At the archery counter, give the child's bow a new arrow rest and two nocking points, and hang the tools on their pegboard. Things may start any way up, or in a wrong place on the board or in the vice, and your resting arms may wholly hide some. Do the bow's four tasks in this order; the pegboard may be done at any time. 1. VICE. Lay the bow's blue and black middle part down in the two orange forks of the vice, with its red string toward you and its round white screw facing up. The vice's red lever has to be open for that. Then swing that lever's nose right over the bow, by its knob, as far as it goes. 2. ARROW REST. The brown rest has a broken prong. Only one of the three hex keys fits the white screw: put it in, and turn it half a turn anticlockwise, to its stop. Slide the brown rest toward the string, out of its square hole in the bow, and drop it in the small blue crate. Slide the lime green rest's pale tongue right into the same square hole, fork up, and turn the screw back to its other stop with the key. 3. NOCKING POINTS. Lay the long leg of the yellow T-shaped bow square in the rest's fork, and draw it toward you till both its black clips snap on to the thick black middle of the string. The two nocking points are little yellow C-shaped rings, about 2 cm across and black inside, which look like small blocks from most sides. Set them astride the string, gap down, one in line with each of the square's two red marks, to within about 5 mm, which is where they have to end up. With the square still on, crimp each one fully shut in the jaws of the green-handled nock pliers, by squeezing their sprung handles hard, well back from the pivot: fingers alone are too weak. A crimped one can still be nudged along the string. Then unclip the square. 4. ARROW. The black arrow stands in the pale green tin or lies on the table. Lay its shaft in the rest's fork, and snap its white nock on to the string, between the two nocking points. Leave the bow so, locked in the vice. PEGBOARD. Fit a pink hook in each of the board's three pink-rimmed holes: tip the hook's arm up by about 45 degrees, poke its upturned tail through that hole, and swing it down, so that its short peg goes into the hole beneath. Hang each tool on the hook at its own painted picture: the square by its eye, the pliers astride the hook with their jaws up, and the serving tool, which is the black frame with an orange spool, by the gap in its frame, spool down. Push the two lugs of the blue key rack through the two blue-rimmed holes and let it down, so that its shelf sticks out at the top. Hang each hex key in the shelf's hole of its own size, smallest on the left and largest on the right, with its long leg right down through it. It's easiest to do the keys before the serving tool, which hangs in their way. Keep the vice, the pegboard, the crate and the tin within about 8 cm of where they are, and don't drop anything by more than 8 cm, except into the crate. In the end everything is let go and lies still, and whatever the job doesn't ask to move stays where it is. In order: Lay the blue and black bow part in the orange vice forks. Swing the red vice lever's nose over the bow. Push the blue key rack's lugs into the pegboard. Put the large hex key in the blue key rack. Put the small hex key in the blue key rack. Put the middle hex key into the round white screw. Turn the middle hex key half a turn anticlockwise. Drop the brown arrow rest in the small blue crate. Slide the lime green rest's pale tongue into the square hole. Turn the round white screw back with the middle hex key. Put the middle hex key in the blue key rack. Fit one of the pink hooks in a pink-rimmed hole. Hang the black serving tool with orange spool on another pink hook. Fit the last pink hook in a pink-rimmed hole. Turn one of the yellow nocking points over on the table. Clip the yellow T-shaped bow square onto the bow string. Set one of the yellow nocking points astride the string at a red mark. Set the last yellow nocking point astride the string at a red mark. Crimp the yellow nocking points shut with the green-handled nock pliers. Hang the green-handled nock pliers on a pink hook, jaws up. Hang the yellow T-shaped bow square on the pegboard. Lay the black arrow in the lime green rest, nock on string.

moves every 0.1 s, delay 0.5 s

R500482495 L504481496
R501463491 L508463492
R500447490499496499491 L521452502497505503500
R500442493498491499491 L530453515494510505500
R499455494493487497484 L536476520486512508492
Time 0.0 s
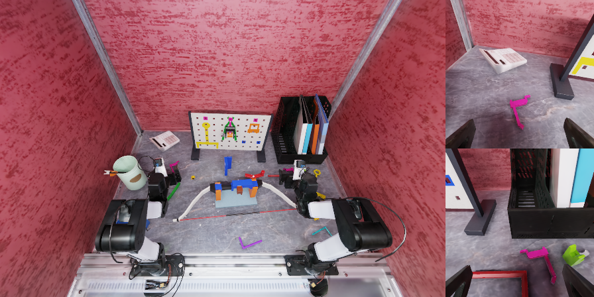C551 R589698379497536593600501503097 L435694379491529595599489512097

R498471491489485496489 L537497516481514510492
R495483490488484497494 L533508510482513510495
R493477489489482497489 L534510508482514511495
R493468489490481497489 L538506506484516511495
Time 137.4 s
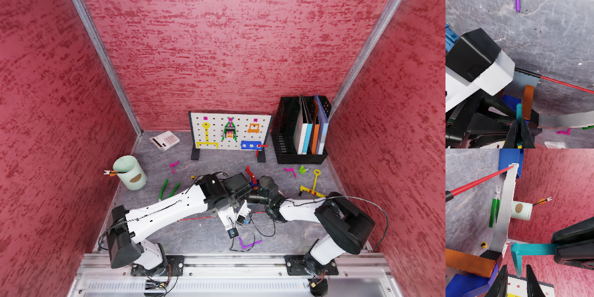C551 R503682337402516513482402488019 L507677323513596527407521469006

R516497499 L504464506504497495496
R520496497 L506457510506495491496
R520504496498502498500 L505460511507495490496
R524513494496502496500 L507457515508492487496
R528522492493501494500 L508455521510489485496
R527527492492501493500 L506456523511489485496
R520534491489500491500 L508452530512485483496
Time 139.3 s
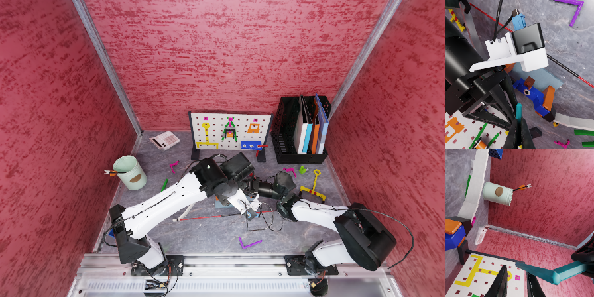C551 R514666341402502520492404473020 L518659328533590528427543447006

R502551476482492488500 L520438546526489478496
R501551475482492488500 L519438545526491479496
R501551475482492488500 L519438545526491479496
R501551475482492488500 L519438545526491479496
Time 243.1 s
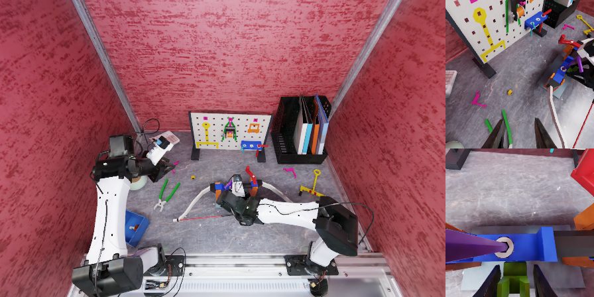C551 R519699347494568573599498510035 L455648352554563555571500429035

R499491498
R500491497
R500491496
R500489495
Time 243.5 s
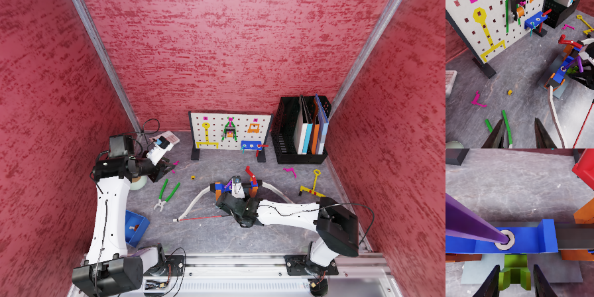C551 R519699345494568573599497511035 L455648352554563555571500429035

R500488494
R500487494
R500486494
R498485495
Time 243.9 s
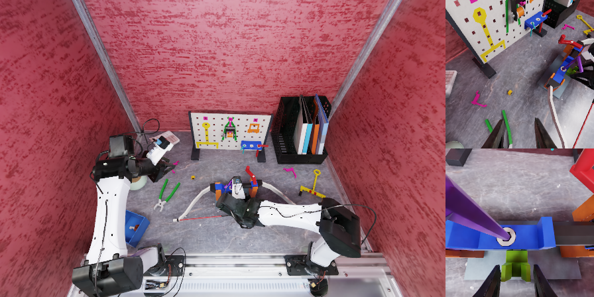C551 R519698344494568573599498511035 L455648352554563555571500429035

R496483496501501502500
R490480497501499503500
R485475499501497503500
R481472498501495503500
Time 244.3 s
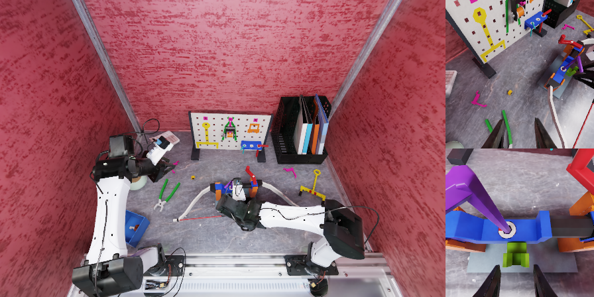C551 R519697341494568573599497511035 L455648352554563555571500429035

R479470498500493503500
R474464495500489501500
R470459493499486500500
R465448491499481498500
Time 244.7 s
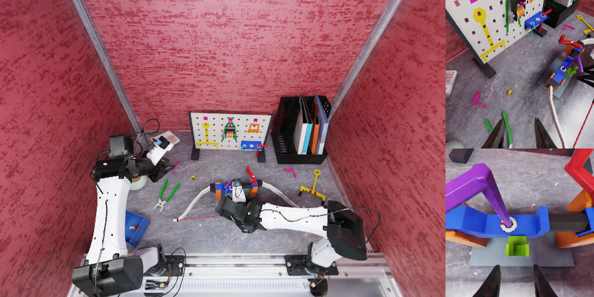C551 R519695339494569572599496512035 L455648352554563555571500429035

R463442491499478495500
R470443494499476490500
R477449498499475486500
R487464502500475480500
